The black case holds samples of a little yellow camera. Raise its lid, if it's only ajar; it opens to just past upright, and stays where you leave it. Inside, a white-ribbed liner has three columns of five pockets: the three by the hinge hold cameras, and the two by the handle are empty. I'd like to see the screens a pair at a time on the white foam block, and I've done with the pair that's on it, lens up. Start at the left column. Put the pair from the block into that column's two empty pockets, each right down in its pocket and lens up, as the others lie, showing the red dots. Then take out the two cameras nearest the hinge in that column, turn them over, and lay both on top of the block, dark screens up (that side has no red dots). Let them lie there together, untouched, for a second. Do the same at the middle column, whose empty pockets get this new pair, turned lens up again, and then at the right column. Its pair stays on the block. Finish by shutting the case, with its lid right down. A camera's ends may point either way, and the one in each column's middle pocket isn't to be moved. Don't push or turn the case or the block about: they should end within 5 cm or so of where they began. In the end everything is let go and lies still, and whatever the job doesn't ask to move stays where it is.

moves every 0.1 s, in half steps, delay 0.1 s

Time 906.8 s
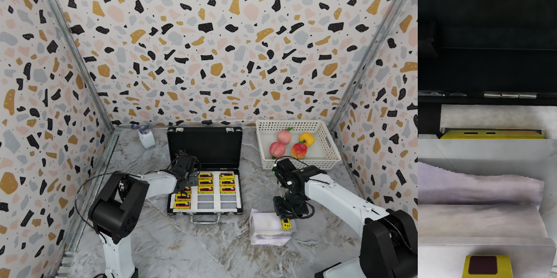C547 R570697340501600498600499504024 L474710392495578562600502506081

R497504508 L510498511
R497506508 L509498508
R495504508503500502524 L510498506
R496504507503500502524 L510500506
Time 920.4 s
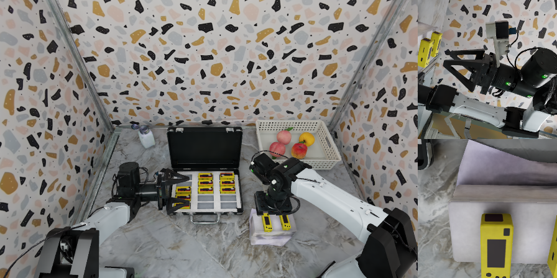C547 R552684338499600501600501504059 L486666349599507510503406535094

R505510492
R503506495
hold
hold
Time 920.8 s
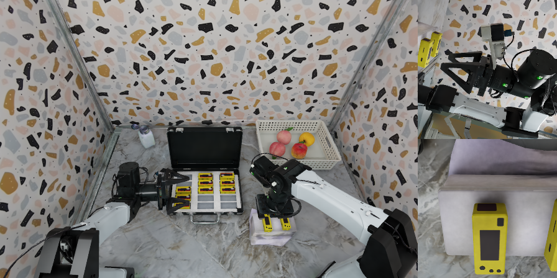C547 R553685336500600499600500504059 L486666349599507510503406535094

hold
R501516503
R501536506
R502552508502498501500
R500556512
R496546514
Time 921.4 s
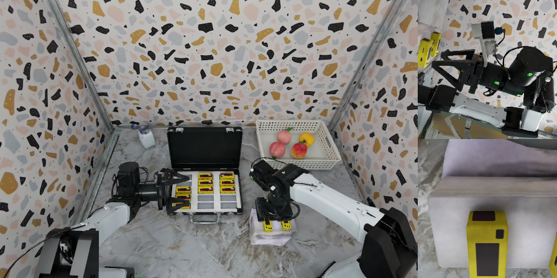C547 R554691335501600498600499504059 L486666349599507510503406535094

R495536516
R493522515
R495516511
R496512510
